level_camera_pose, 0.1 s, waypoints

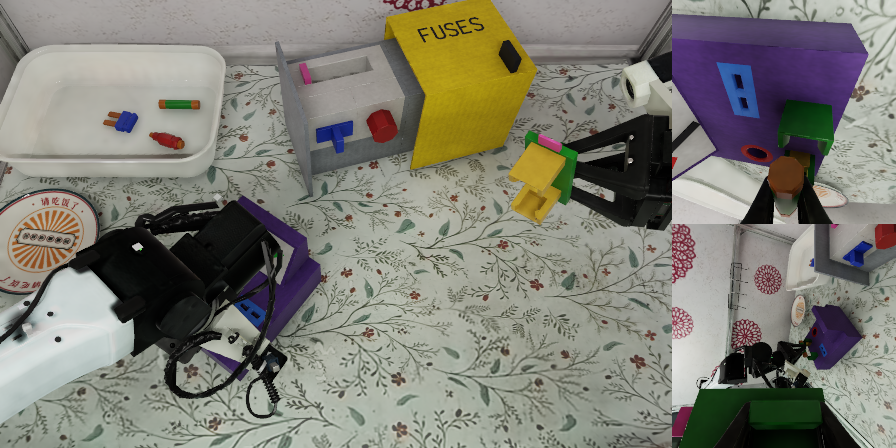R 208 384 271, -92 28 28, 33 94 13, 40. L -165 597 218, -16 93 33, -57 18 -80, 15. Camera 708, 0 87 49, 100 0 0
R552596318408528528533594513040 L459649304484593533443518420015

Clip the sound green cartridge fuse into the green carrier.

R552596318408528528533594513000 L469638301499596527468525409000
